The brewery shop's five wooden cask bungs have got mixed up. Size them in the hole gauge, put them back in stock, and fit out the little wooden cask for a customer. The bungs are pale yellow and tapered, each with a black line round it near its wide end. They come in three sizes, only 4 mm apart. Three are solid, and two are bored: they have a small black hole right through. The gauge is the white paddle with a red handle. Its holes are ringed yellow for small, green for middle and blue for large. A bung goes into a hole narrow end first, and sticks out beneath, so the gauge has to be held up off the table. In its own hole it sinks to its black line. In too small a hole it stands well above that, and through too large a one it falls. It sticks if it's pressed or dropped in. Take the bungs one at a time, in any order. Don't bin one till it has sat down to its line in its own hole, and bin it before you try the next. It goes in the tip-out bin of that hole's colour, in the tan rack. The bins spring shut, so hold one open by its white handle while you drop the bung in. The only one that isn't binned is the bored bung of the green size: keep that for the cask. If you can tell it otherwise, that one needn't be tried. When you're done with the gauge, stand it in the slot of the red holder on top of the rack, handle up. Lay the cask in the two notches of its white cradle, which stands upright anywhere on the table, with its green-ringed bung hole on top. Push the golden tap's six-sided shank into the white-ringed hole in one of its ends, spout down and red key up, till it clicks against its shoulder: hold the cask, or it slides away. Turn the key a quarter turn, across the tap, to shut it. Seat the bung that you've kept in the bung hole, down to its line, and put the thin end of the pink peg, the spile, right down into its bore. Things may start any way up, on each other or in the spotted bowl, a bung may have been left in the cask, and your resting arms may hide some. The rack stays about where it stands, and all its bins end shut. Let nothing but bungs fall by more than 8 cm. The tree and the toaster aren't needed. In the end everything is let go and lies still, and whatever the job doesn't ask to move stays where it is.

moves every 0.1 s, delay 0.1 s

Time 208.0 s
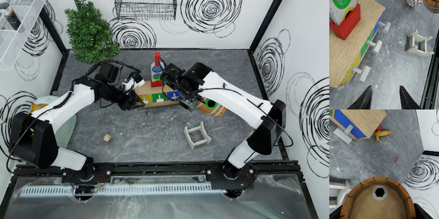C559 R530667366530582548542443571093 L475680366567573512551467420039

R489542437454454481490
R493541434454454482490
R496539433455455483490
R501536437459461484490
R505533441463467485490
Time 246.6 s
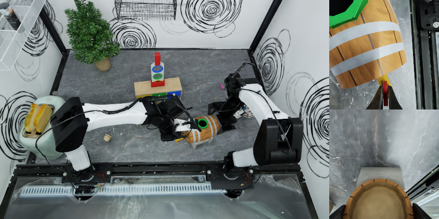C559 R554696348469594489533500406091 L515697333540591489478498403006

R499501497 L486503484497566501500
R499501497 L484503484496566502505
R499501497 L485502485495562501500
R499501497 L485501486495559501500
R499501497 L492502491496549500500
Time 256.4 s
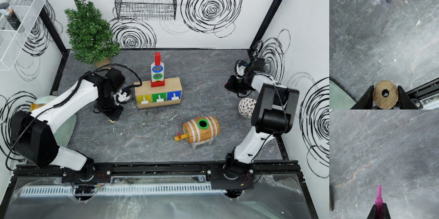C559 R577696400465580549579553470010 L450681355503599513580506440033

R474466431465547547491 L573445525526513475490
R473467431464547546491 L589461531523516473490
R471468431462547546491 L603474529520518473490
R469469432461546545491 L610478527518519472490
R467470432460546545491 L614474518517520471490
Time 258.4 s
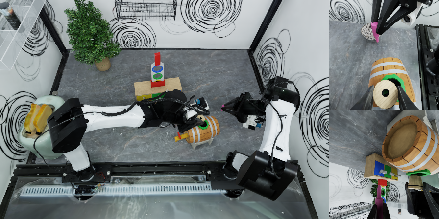C559 R558669354438567541446502416010 L538677344581556517523497403033

L509486497502502493490
L507489498501501495490
L504493500501500497490
L502496500
L501498500
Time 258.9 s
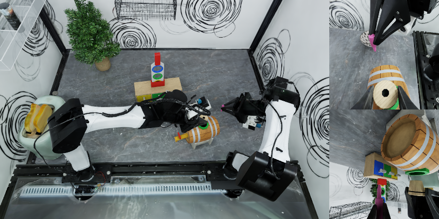C559 R558669354438567541446502416010 L540674343584552517521497402033

hold
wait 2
L501502500
L503503499501500499490
L503507499
L501511500
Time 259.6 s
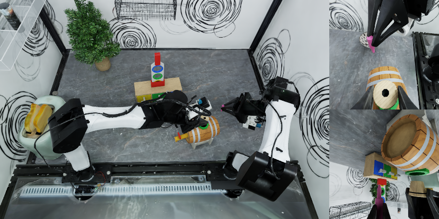C559 R558669354438567541446502416010 L541674342585551516520497402033

L499512501
L498510501
L499507502
L500505502
L500507502
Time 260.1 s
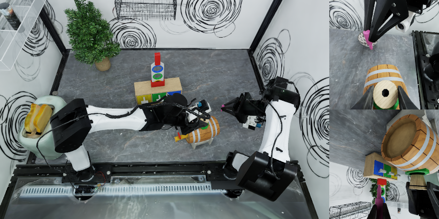C559 R558669354438567541446502416010 L541677342585550516520497402033

L499510502
L498513501
L497514501500499502490
L498510501
L498506501
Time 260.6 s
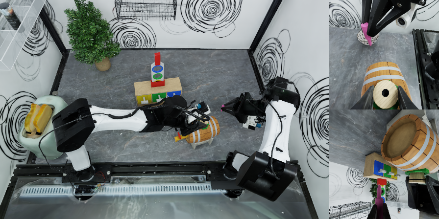C559 R558669354438567541446502416010 L540681342584551516520497402033

L498503501500499501514
L498504501500499501513
L496502500500499501510
L493501500
L489497499
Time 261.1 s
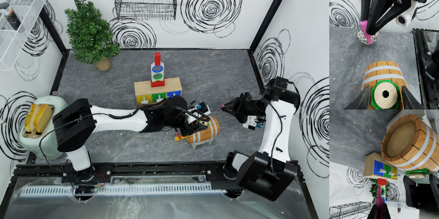C559 R558669354438567541446502416010 L540682342584552516520497402045

R500501499 L487492498500500501500
R492495497498498501491 L477486496
R484490494498495502491 L468482495
R473484490499490502491 L458482494
R465478488500487502491 L454484493
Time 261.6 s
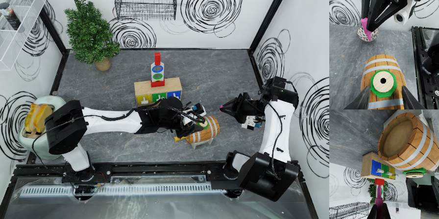C559 R554669352435567537451500413010 L533678339584552516520497402045

R463487485502486502491 L457491496500500500500
R464499482502486502491 L463496497
R472508482500489502491 L477499498
R478513484498491502491 L486500499
R488507493499496501491 L492499500
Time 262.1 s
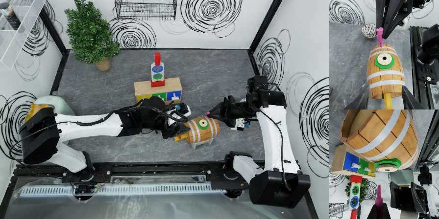C559 R540669343427566521471498404010 L522676338585551516521496402045

R494502499 L493499500
R498498503 L493499501
R499498503 L493499501
R499498501 L494498501
R499498501 L496498500
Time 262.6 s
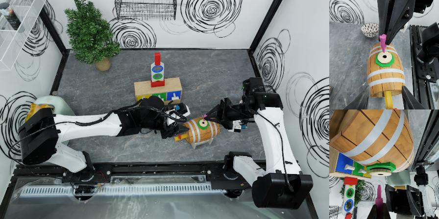C559 R539670343427565520472498404010 L521676338584551516521496402045

R499498501
R499498500
hold
hold
hold
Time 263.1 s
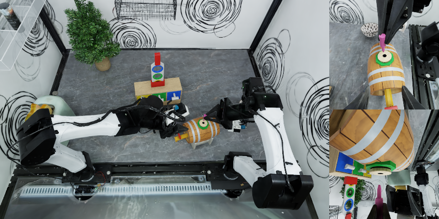C559 R539670343427565521471498404010 L520676338584552516520497402045

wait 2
R502504500
R503508499
R503510499
R502512498
R501508499
R501505500
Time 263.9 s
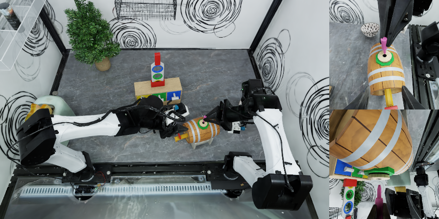C559 R539672343427565520472497404010 L520676338584552516520497402045

R501502501
R501502500
R501502500
R501502500
R501502500
R501502500
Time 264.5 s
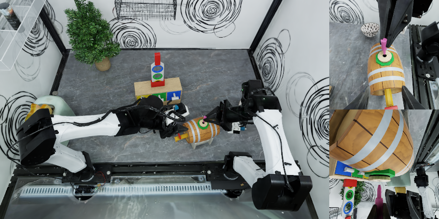C559 R539673343427565520472499404010 L520676338584552516520497402045

hold
hold
hold
hold
R499501500
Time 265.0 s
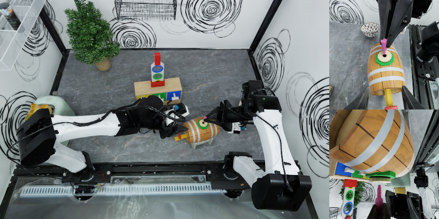C559 R540673343427566520472499404010 L520676338584552516520497402045

R499502500
R500502500
R500502501
R500502501
R499502501
R499505501
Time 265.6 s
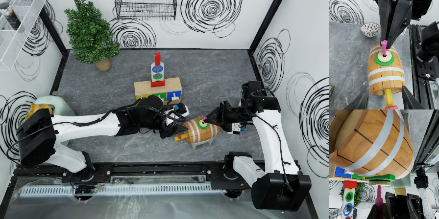C559 R540674343427566520472498404010 L520676338584552516520497402045

R499507500
R499506500
R500503500
hold
hold
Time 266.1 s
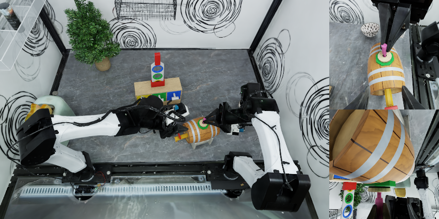C559 R539676343427565520472498404010 L520676338584552516520497402045

hold
R500503501
R500506502501500499491
R500509501
R500511501500501500491
R501507501
R501505501
R501503500
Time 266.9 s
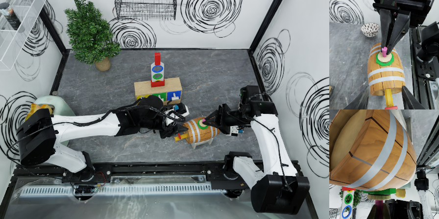C559 R539678343426564522472501404010 L520676338584552516520497402045

R500503500
R500503500
R501503500
R501503501
R501503500
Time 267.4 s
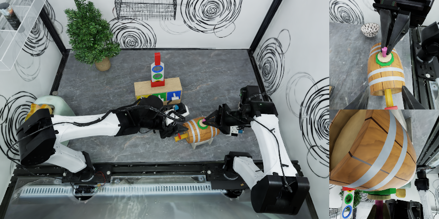C559 R539678343426564522472500404010 L520676338584552516520497402045

R501503500
R501503500
R501503500
R501503500
R501503500
R501503500
R501502500
hold
R500500500500500500491
R500500499500500500521 L500502498
R500500498500499500521 L499503497500501501500
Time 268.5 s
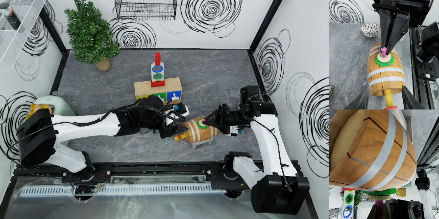C559 R539679343426564522471500404013 L520676338584552516520497402045

R501498496499499500516 L487501497499502502500
R501492495 L476499498499504503500
R503486492500497501500 L459493500499503502500
R505481491500497501500 L448488500499503502500
R510470498503498500500 L451489498500502501500
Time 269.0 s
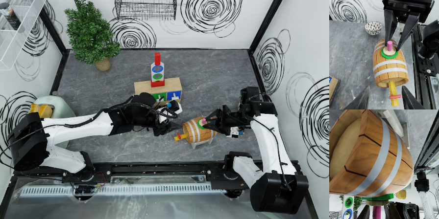C559 R541680342427566520471497404030 L509673341584551518523497403045

R513462504507499500500 L460491497500502500500
R521461516510503497500 L477502493499504502500
R527465523511505494500 L489508491497504504500
R536473531513508491500 L497510490497505504500
R543479537516510489500 L499508491498504503500
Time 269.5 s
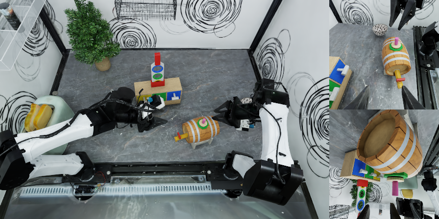C559 R552670350434568531462505408030 L500669342585549520524498403045

R546493535515510489500 L499506493498504502500
R546503534514510488500 L499506493498503502500
R538506525512508490500 L499505494498503502500
R530507517509506493500 L500504496
R517502510507503496500 L500503498
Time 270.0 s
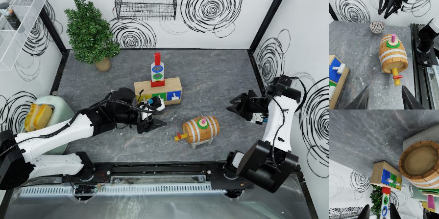C559 R569675360449572546448516416030 L499670340585551516521496402045

R508496507506500497500
R502492505506498498500
R500490504505498499500
R499491503505498499500
R499490503505499499500
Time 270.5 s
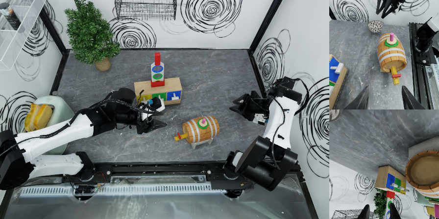C559 R571676361450573547448518417030 L499670340585551516520496402045

R499490503504499500500
R499491502504499500500
R499491502504499500500
R499492502503499500500
R499494501
